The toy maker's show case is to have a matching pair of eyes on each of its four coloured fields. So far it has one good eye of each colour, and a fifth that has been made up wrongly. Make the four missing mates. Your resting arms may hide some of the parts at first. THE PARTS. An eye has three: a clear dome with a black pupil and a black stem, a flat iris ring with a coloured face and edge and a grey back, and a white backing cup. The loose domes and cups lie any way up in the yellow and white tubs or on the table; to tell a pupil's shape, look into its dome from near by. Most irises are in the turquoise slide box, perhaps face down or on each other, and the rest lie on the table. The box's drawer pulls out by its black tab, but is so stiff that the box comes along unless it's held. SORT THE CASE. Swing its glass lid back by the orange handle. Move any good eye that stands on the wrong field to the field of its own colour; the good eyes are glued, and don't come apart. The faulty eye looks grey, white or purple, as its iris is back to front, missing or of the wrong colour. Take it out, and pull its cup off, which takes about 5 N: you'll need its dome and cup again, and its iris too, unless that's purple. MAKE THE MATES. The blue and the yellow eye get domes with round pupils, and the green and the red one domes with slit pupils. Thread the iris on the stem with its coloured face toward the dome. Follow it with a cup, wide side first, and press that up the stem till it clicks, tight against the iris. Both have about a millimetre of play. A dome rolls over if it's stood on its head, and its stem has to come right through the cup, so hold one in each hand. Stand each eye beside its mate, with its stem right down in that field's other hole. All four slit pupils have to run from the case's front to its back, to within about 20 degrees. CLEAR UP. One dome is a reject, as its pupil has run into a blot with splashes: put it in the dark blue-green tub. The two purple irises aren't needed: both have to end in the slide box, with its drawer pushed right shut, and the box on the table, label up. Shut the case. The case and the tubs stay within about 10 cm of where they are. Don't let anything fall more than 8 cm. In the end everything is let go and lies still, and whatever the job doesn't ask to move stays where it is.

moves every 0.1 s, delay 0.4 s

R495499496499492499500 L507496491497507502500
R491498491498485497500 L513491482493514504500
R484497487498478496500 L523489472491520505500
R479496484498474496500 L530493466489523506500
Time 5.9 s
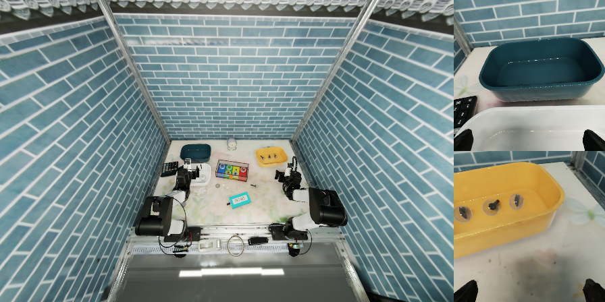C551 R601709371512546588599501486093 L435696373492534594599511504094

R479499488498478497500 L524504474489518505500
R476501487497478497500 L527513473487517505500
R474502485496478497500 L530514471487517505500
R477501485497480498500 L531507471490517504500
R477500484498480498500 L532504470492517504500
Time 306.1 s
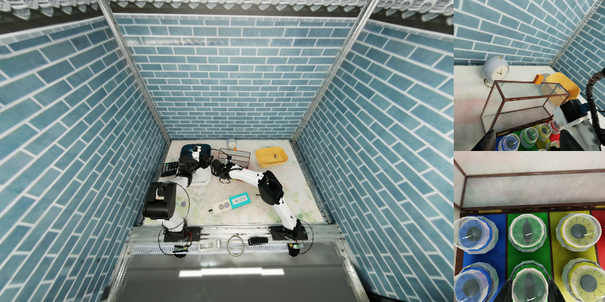C551 R501712372512581557598500479030 L472677381571510569564451441055

R500493502
R501493501
R501493501
R501493501
R501493501
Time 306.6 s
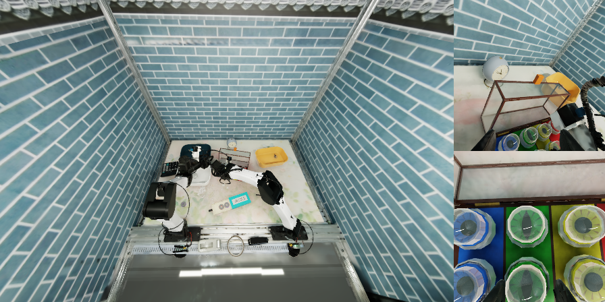C551 R501714371511582556598500480044 L472677381571510569564451441055

R501493501
R501489499
R500485498
R499483497 L500503492495501506500
R498483496 L499507484490502512500
R495474493 L501510474487503518500
R494465491 L503509468487504520500
R502457495501501501500 L504515465486503520500
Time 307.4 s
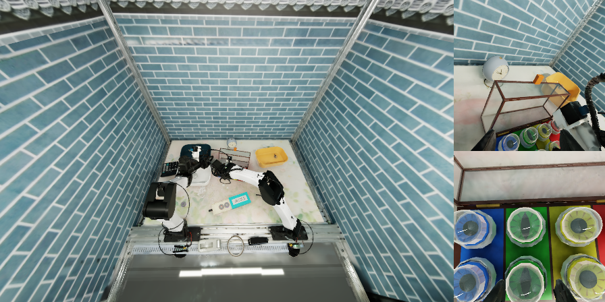C551 R501713371511582556598500480044 L472677381571510569564451441055

R512453500500500502500 L506524463484503519500
R522456504 L506527464484503518500
R530463508498500500500 L506524464486503517500
R534471511497499500500 L506520464488503517500
R534478511496497499500 L506517463489503516500
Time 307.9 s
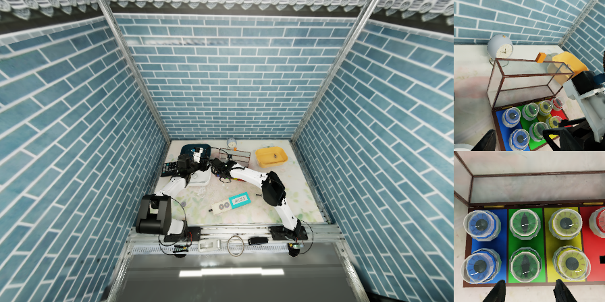C551 R502704368511583555598500480044 L472679373569532565572456446055

R534484510495496499500 L506516463489502516492
R535489510495495499500 L505517462489502516492
R535493510495495499500 L505518462489502516484
R536496511495495500500 L505519462489501516488
R534496513496495500500 L505520461489501516493
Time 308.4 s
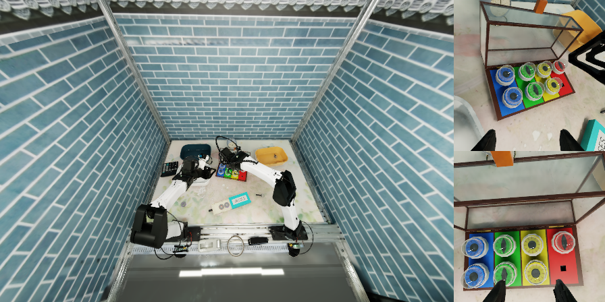C551 R515689373511583555597502477044 L476687360563555555577462450053

R533497514497495501500 L504520461489501516500
R531498516498494501500 L502520462488499516500
R531499517498494502500 L501521462488499516500
R530499518499494502500 L501520462488498516500
R530500519500494502500 L501519464488498515500
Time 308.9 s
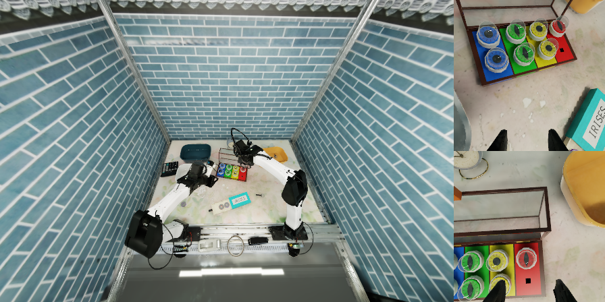C551 R533685379513586550597499477044 L482694347554571545581470449036

R529502519500494502500 L501519465488498515500
R529503520500494502500 L500519468488497516500
R529504522500494503500 L500519469488497516500
R529505522500494503500 L499518470488497516500
R529507522500494503500 L498517471488498516500
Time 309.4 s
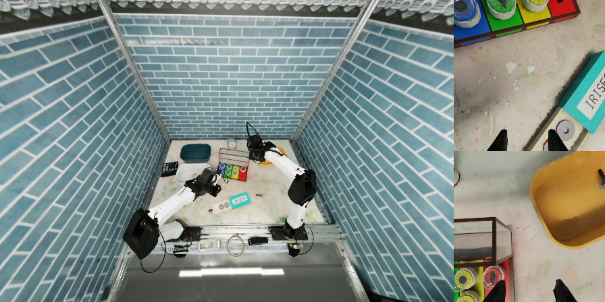C551 R550685385513588546597498478044 L486702333542585533583479449036

R528510522500494502500 L497517473488498517500
R528514523499493502500 L496516474488498517500
R528518524499493502500 L495515475488498517500
R527524525498494502500 L493514477488499518500
R527527527498494502500 L491513479488499518500
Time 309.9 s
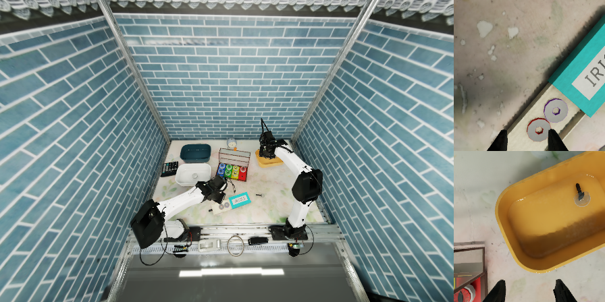C551 R567685391511589545598498478044 L490709322527594520585486449036

R526527528498494502500 L490512480488500518500
R525526530500494502500 L488507483491499514500
R525527530501494502500 L487502487494499510500
R522527528501494502500 L486498490496499508500
R513522525502494502500 L488497492497499506500
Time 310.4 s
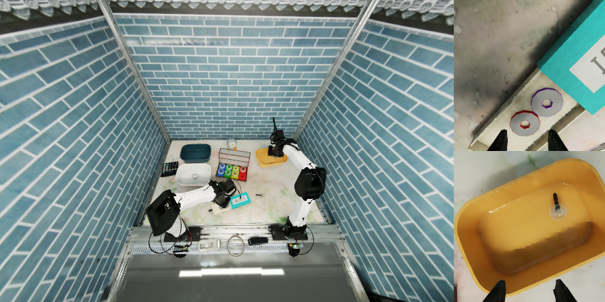C551 R583691396510590541598498479044 L493716316511599507586494449036

R507522523502495502500 L489497493498499506500
R504521521503495502500 L489498493498499506500
R504522521503496502500 L491498494498500505500
R503523519502496502500 L493498496499500503500
R503523516501497502500 L496499497
